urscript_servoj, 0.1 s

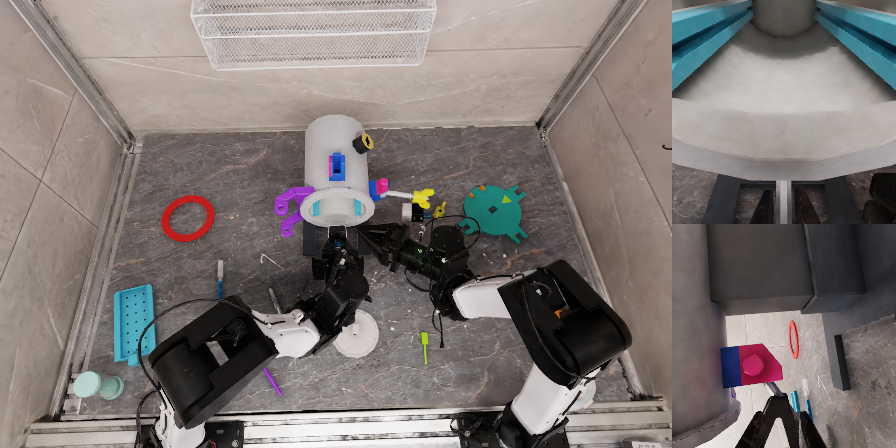R joints 24 110 36 63 -32 86, 383 -46 105, 55 82 -17, -13 -12 -98, 22. L joints -52 116 48 50 -51 -14, 380 14 100, 98 -2 -21, -1 -100 2, 11. Camera 33 30 838, 45 -2 -89, -4 -100 0
servoj([0.4111, 1.9220, 0.6344, 1.0915, -0.5615, 1.4957]) # right
rq_move(193) # right
servoj([-0.9112, 2.0170, 0.8418, 0.8659, -0.8886, -0.2506]) # left
rq_move(225) # left

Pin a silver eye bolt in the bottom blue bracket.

servoj([0.4191, 1.8671, 0.5985, 1.0276, -0.5059, 1.4404]) # right
rq_move(255) # left
